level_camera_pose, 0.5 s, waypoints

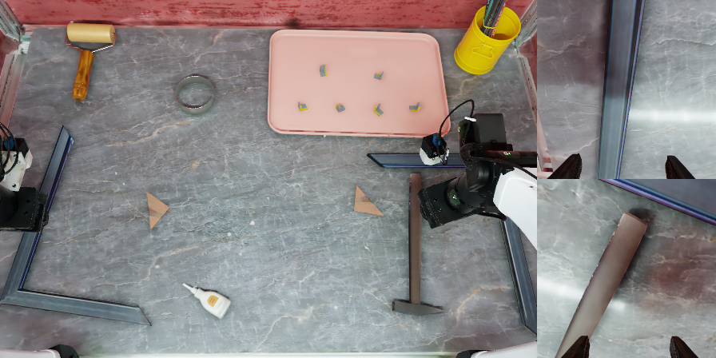R 323 783 288, 1 99 16, 94 -6 33, 53. L -407 756 255, -6 99 13, 100 6 -2, 59. Camera 836, 1 92 40, 100 -1 0
R581696322501599516594494533053 L398689314494599513600506498059

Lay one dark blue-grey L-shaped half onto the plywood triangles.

R612692326506586550599491504059 L394691314493598516599510487059
